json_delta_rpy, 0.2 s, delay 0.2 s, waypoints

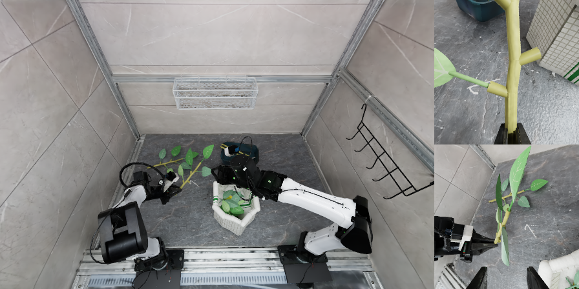R 266 55 277, 58 62 -52, 32 -77 -56, 37. L 278 244 102, 36 -76 -53, -87 -48 9, 9. Camera -127 77 902, 65 -3 -76, -4 -100 1

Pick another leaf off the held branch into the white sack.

{"right": {"position": {"x": 5.9, "y": 10.9, "z": -10.8}, "rotation": {"roll": -2.4, "pitch": 3.6, "yaw": 1.8}, "grip": 0.41}, "left": {"position": {"x": 0.2, "y": 0.3, "z": -0.2}, "rotation": {"roll": 0.4, "pitch": 0.0, "yaw": 0.5}, "grip": 0.00}}
